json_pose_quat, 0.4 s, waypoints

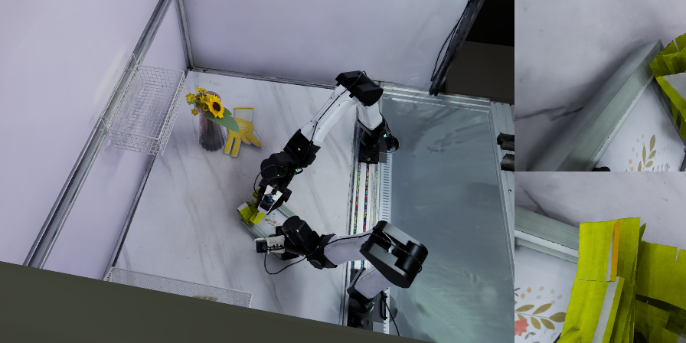R 332 69 49, 36 49 -79, 93 -29 24, 33. L 287 153 24, 64 -38 -67, 18 -78 61, 0. Camera 232 718 1264, 10 -54 -84, -98 -18 0
{"right": {"position": [0.332, 0.069, 0.049], "rotation": [0.084, -0.742, -0.589, -0.311], "gripper": 0.033}, "left": {"position": [0.287, 0.153, 0.024], "rotation": [0.275, 0.893, 0.191, 0.300], "gripper": 0.000}}

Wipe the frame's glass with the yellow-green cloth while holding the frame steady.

{"right": {"position": [0.310, 0.068, 0.039], "rotation": [0.114, -0.742, -0.602, -0.271], "gripper": 0.029}, "left": {"position": [0.287, 0.152, 0.024], "rotation": [0.277, 0.892, 0.191, 0.301]}}
